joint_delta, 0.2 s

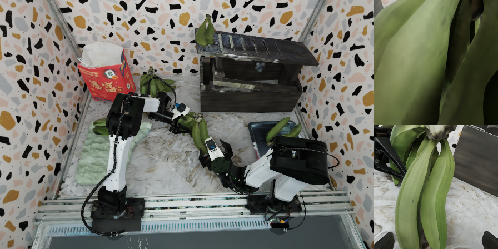R joints 69 94 14 52 52 6, 228 -72 77, 93 24 -28, 31 -91 27, 91. L joints -19 136 88 -37 74 78, 350 11 51, -30 -92 -27, -95 27 12, 61. Camera -179 46 851, 56 -2 -83, -3 -100 0

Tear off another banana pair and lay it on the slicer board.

R509503513541475486499 L500500500500500500494
